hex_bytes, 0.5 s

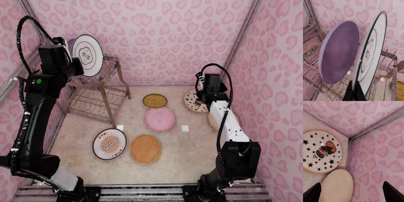R 326 601 584, 41 53 74, 73 -68 8, 94. L -345 409 565, -16 35 92, 98 -5 19, 6. Camera 873, 0 77 64, 100 1 0

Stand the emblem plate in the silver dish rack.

8008008008008008000008087F6803811801816FFF
